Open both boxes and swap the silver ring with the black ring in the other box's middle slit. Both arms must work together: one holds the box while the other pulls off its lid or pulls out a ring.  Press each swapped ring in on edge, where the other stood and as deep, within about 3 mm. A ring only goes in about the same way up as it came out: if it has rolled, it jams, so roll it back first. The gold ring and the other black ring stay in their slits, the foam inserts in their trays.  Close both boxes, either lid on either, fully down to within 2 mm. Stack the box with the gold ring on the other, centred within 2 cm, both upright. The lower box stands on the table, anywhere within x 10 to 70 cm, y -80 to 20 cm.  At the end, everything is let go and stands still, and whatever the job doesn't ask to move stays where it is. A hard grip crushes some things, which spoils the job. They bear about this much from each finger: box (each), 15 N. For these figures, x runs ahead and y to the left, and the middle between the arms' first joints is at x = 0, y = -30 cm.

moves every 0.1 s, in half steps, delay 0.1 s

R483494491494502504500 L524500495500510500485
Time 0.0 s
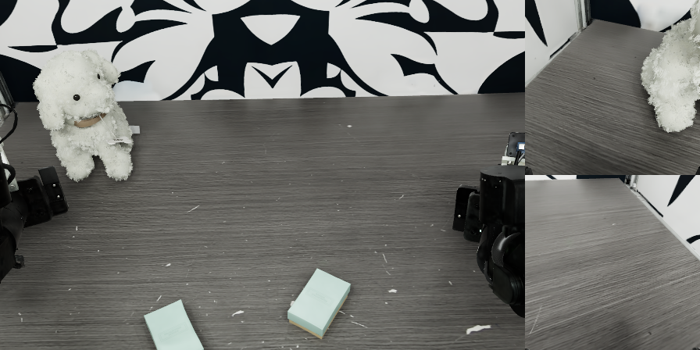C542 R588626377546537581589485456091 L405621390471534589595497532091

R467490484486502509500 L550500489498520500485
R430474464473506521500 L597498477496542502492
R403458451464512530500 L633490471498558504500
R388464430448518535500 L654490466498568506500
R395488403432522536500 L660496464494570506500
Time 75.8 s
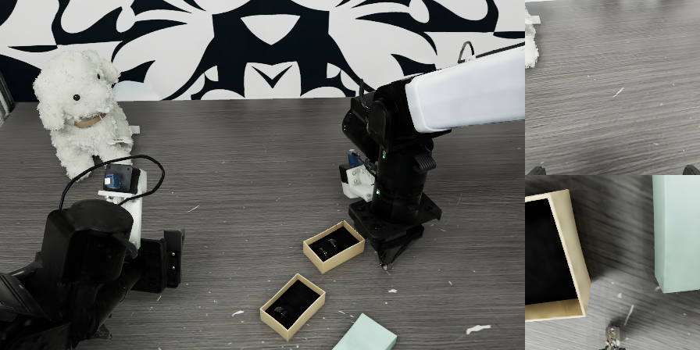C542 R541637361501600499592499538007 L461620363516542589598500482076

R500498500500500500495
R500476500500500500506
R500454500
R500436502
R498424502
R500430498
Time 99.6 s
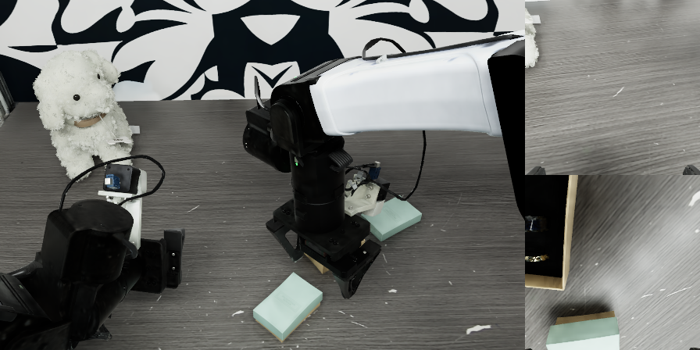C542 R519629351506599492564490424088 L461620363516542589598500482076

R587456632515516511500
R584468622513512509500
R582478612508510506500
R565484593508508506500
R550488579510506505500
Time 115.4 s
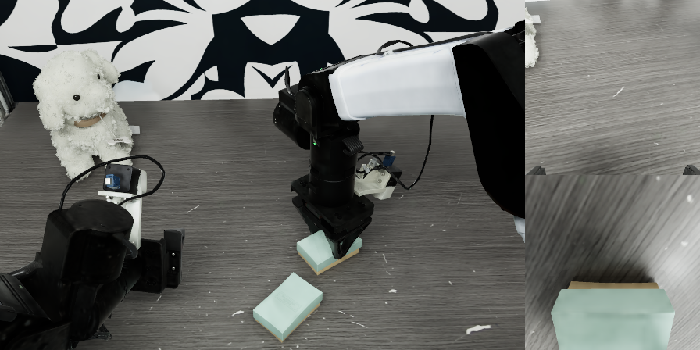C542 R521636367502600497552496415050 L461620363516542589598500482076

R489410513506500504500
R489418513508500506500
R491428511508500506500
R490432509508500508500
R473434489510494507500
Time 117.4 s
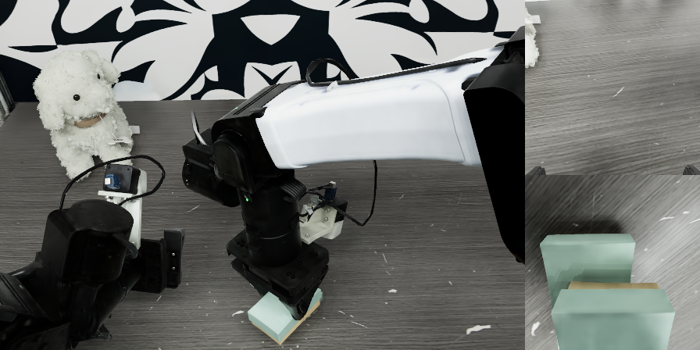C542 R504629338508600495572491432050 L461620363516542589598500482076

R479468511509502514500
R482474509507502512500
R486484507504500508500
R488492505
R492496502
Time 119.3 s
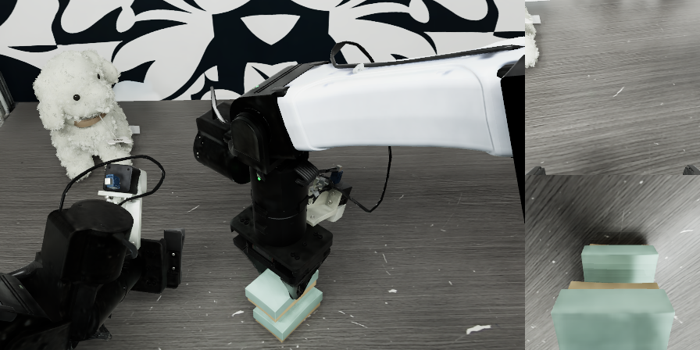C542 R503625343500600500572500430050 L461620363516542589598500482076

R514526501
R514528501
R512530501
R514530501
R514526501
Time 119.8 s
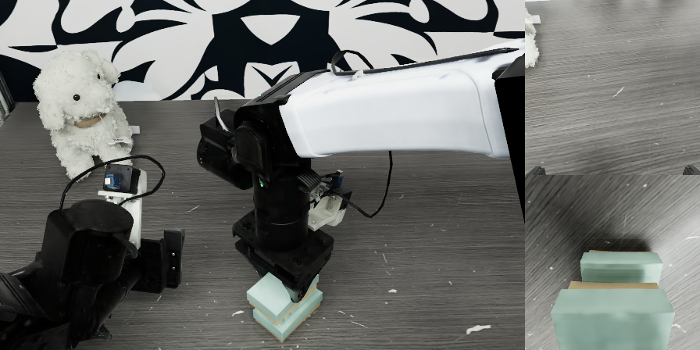C542 R503628343500600501572501431050 L461620363516542589598500482076

R514522499496500494500
R514520499496500494500
R514520499496500494500
R514520499496500494500
R514520499496500494500
R512518497496500494500
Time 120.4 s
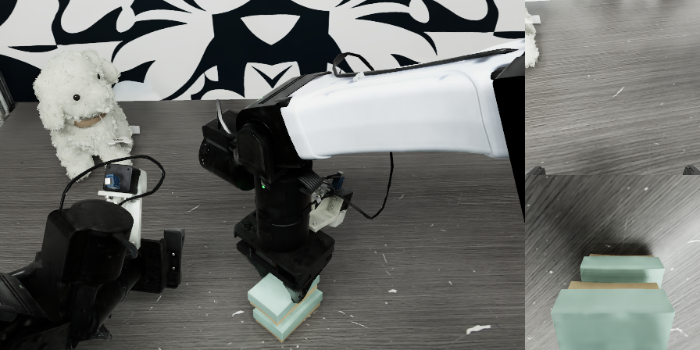C542 R504628344500600501572501430050 L461620363516542589598500482076

R508516498
R504512498
R502506498
hold
hold
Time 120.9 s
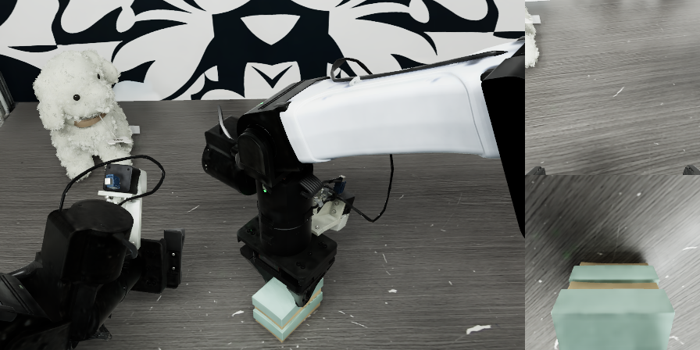C542 R505630343502600499572498431050 L461620363516542589598500482076

R502502500500500500538
R502500500500500500538
R502478500500500500521
R498456502
R498440502
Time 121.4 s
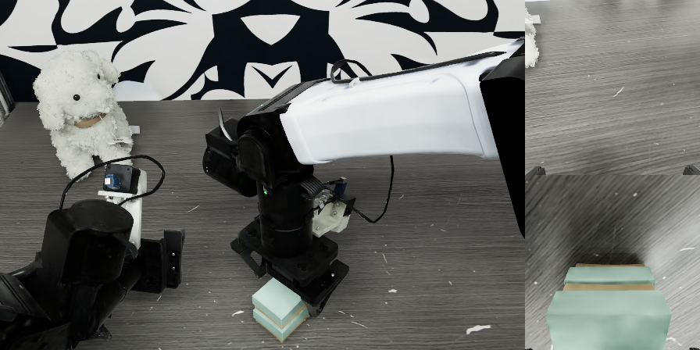C542 R505630343502600499572497431087 L461620363516542589598500482076

R496430504
R500436500
R504442498
R497448490
R489450485
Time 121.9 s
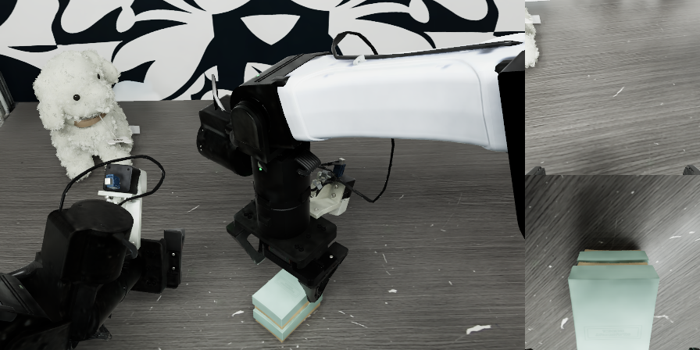C542 R505623344503600498572496431087 L461620363516542589598500482076

R483460481
R479468477
R481472483504500504500
R487472491504502506500
R492472496504504506500
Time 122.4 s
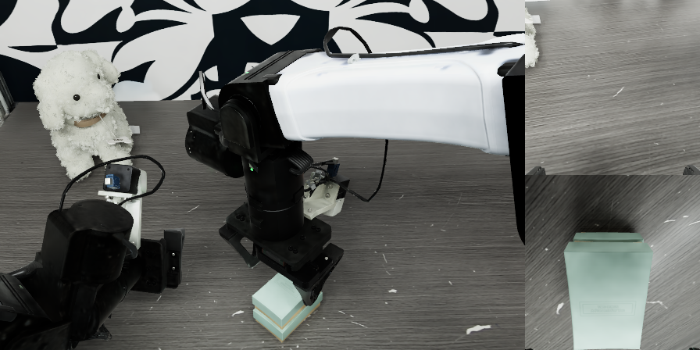C542 R503621341504600497573495432087 L461620363516542589598500482076

R494472498504504506500
R494472498504504506500
R494472498504502506500
R494474500504502506500
R492476500504502506500
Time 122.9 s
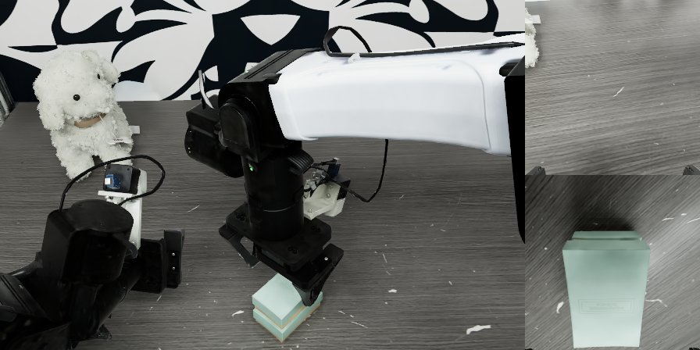C542 R503621341504600498572496431087 L461620363516542589598500482076

R494484498
R498494498
hold
hold
hold
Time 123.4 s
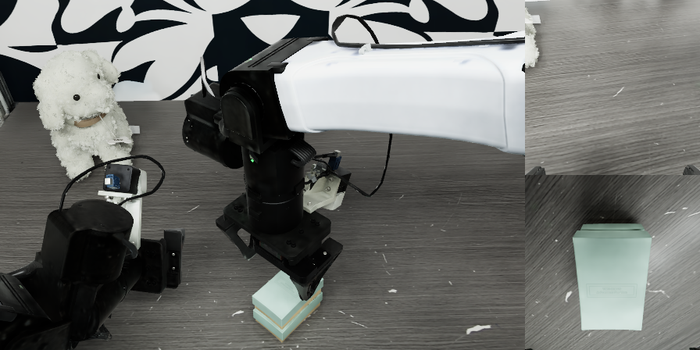C542 R502618341501600499572499430087 L461620363516542589598500482076

hold
hold
hold
hold
hold
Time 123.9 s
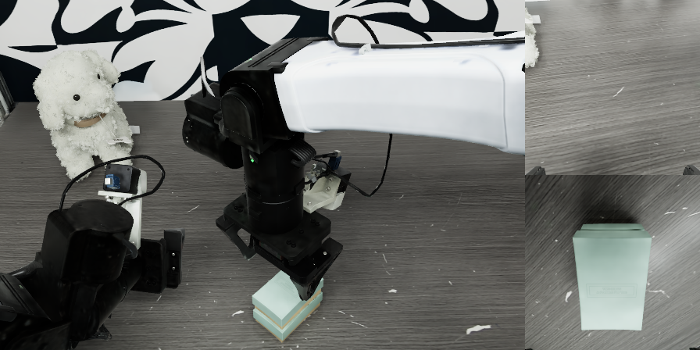C542 R502618341501600499572499430087 L461620363516542589598500482076

hold
hold
hold
hold
hold
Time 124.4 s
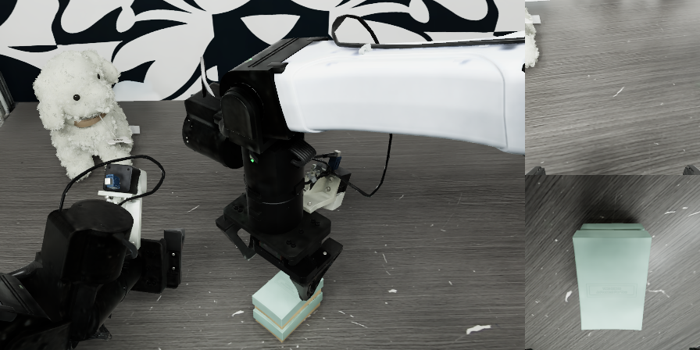C542 R502618341501600499572499430087 L461620363516542589598500482076

hold
hold
hold
hold
hold
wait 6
done
